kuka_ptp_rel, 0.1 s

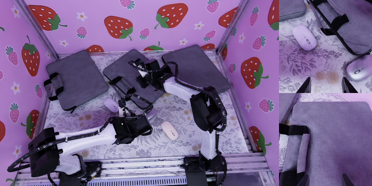R joints 31 115 82 -9 -5 -7, 463 -11 117, 58 46 -67, 63 -77 2, 46. L joints -68 87 57 -45 -44 -71, 221 69 133, 71 8 -70, 15 -99 4, 45. Camera -89 5 910, 49 -1 -87, -4 -100 -2

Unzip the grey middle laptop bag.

R: PTP_REL {A1 0.99, A2 1.11, A3 -0.83, A4 1.88, A5 0.73, A6 0.64}
R: GRIP(45.9)
L: PTP_REL {A1 -2.36, A2 3.35, A3 3.90, A4 -3.17, A5 0.18, A6 -3.84}
L: GRIP(34.1)
